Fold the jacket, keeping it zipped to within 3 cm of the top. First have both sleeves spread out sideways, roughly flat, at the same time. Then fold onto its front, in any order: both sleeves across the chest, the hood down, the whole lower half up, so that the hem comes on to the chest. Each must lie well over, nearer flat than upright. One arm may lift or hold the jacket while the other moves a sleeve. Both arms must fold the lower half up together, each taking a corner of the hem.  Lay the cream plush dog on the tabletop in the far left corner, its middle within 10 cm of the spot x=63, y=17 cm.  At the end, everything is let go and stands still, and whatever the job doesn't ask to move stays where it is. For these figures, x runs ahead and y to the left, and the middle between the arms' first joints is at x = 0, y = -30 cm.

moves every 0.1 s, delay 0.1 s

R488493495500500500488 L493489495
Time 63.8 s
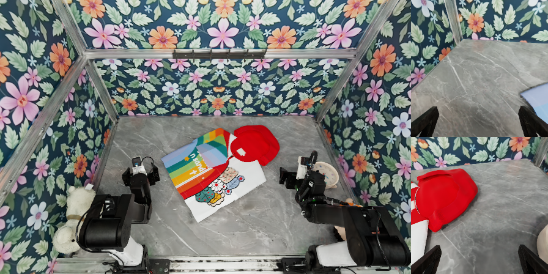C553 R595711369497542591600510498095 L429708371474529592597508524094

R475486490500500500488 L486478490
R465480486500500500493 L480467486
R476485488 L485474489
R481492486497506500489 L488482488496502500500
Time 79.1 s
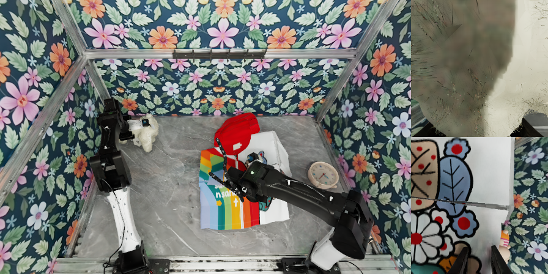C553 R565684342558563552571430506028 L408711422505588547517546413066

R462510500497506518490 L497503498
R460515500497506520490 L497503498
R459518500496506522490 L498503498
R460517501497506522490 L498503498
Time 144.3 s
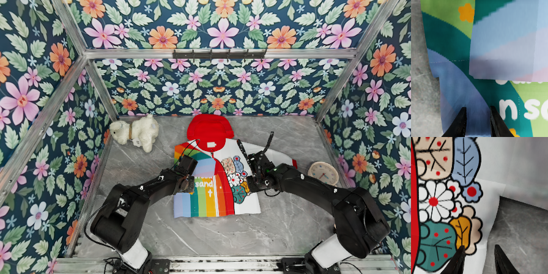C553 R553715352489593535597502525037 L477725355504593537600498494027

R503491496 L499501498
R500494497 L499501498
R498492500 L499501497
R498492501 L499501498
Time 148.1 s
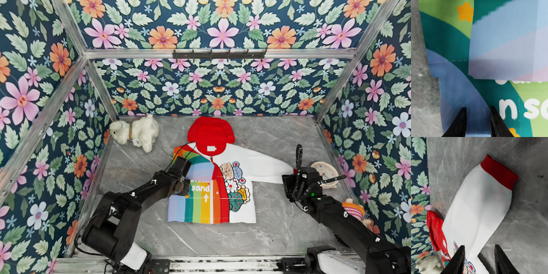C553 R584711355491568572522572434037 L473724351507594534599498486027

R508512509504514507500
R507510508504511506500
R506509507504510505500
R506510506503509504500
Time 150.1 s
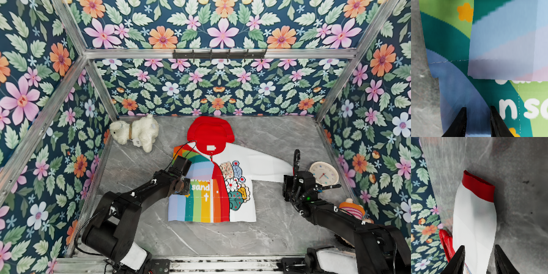C553 R588717359499564577499577436037 L473723351507593535599498487027

R500509501
R500508502
R499505503
R499502503
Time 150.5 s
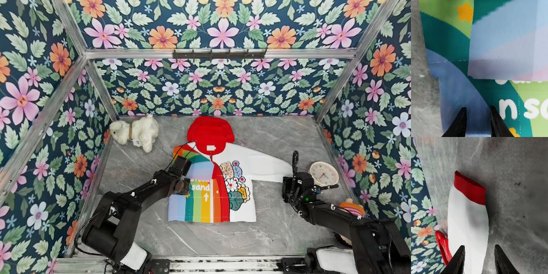C553 R588721358499565576499576435037 L473723351506594535599498487027

R499500502
R499498502
R499498501
hold
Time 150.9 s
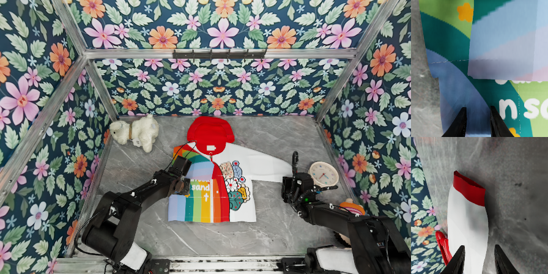C553 R588721359499564577499577436037 L473723351506594535599498487027

hold
R500502501
R500505501
R499508500
R499509500
R499508501
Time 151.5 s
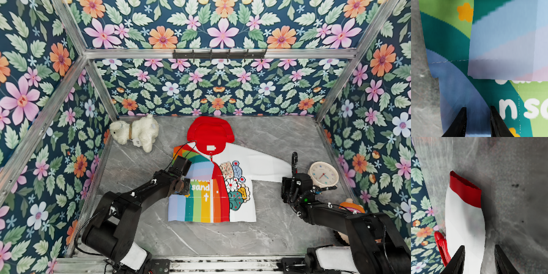C553 R588723359499565576499576435037 L473723351506594535599498487027

R499507502
R499509500
R500512498
R500500500500500500500
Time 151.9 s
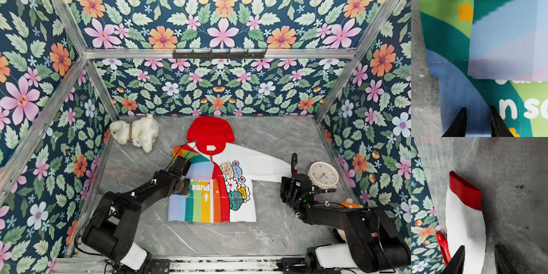C553 R588723360499562579499579438037 L473723351506594535599498487027

R500500500500500500500
R500501498
hold
R500501506496500500500
R500501513494500500500
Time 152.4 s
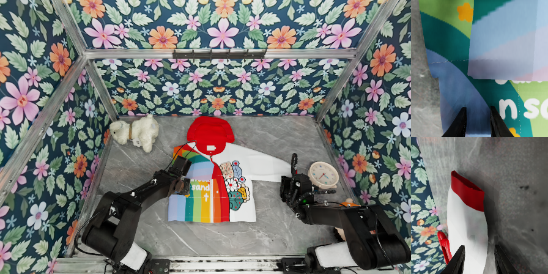C553 R588723361499561579499579439037 L473723351506594535599498487027

R500501521494500500500
R500502524495500500500
R500497518501499500500
R499488513507499500500
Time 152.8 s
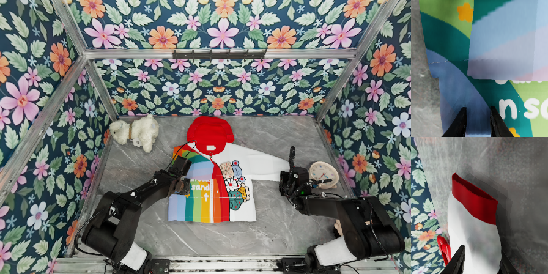C553 R588723367500563578498578437037 L473723351506594535599498488027

R498481509515498500500
R497477507521498500500
R496474506526498500500
R496471508529499499500
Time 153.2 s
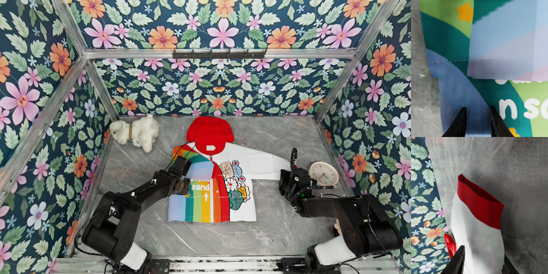C553 R588721368500555584498584445037 L473723351506594535599498488027

R495467510531499499500
R494462511533499499500
R494462512527499500500
R496464511521499500500
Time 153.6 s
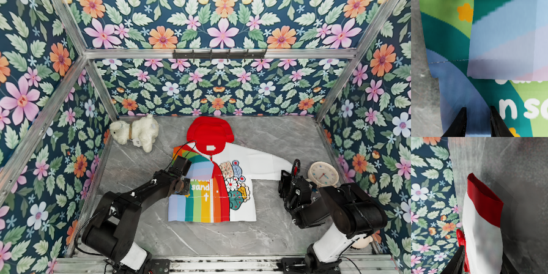C553 R588720368500537593498593463037 L473723351506594535599498488027

R496468510516499500500
R497479506510499499500
R497488503505499499500
R497494501503499498500
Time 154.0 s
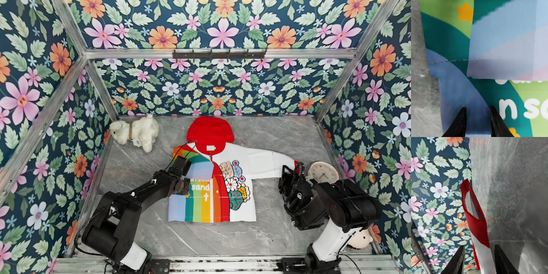C553 R587713370500524597497597476037 L473723351506594535599498487027

R497497501
R498497501
hold
hold
